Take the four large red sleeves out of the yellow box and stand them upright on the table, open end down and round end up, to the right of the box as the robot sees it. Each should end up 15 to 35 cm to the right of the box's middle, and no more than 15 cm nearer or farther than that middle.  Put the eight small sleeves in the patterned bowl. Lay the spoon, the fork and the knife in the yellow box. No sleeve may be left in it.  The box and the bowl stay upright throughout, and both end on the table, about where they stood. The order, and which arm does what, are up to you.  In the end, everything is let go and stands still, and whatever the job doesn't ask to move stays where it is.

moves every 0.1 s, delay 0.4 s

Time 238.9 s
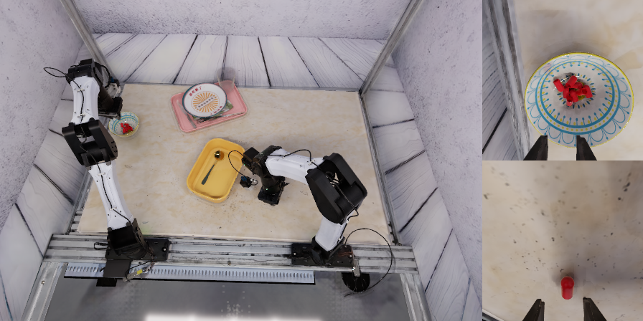C561 R533729339519597489538503592030 L380711419493599514600507495021

R500509504
R500506503
R501505503
R501504502
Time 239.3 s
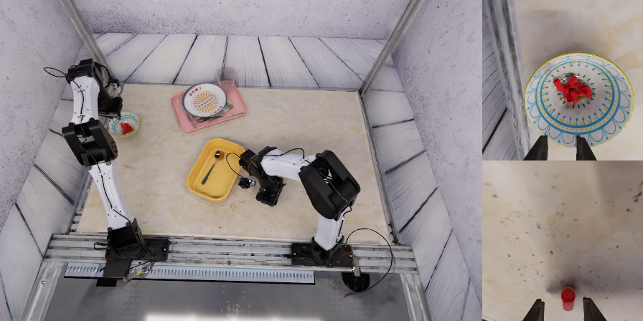C561 R532732339522597488539502592030 L380711419493599514600507495021

R501504502
R501504502
R501504501
R501502501
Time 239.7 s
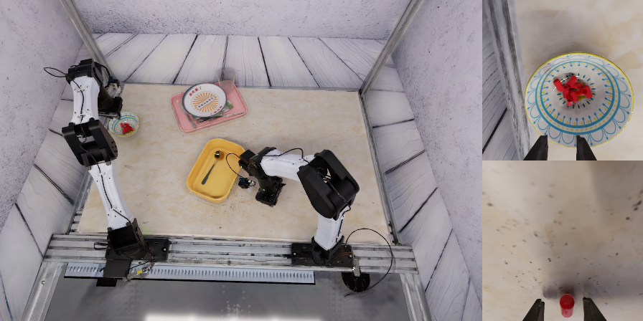C561 R532732339522597489539502592030 L380711419493599514600507495021

hold
hold
hold
hold
R500500500500499499477
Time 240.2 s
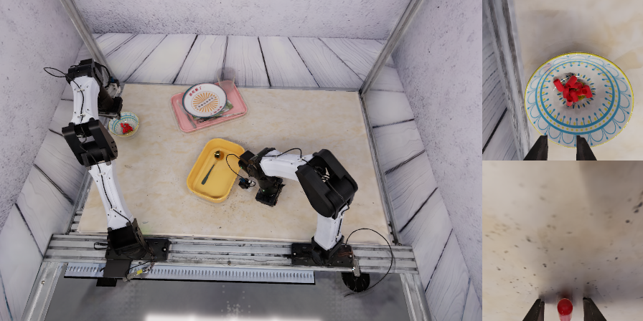C561 R532733340523597490540500592030 L380711419493599514600507495021

R500500500500499499477
R500500500500500500489
hold
hold
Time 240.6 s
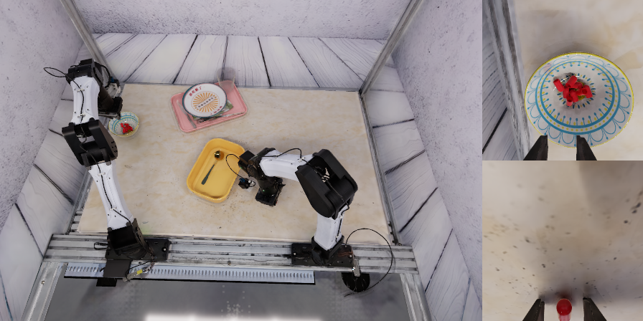C561 R532733340523597490540500592024 L380711419493599514600507495021

hold
hold
hold
hold
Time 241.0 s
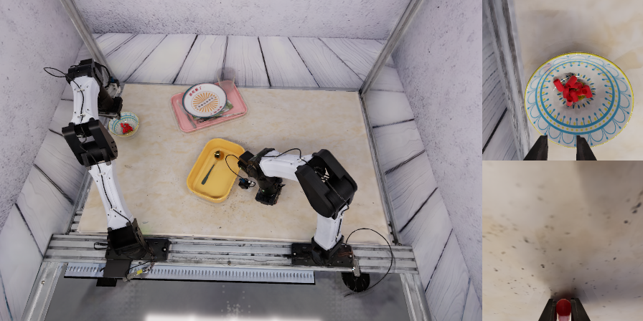C561 R532733340524597491539499592010 L380711419493599514600507495021

hold
R499497502504503501500
R499494504509506502500
R497487508520512505500
R495480512529516509500
R490470519537519515500
R485465527543522521500
R481469538545523526500
R478475546546523529500
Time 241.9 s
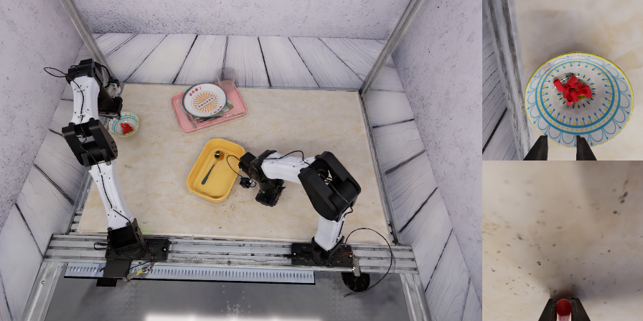C561 R533733339522597497545493589010 L380711419493599514600507495021

R478478551544521532500
R477476552543520535500
R476471550541517536500
R476467549539515537500
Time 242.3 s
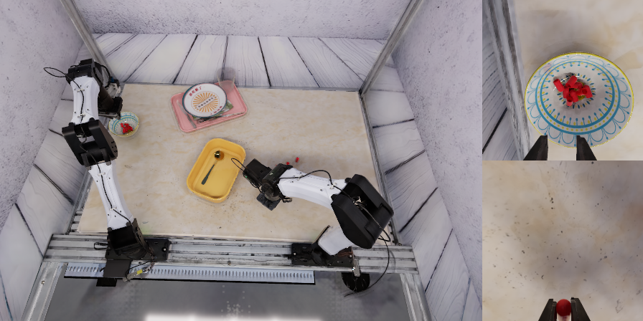C561 R531726343509595529563472572010 L380711419493599514600507495021

R478465546536513536500
R481463543534512535500
R482461541532510534500
R484462537529508533500
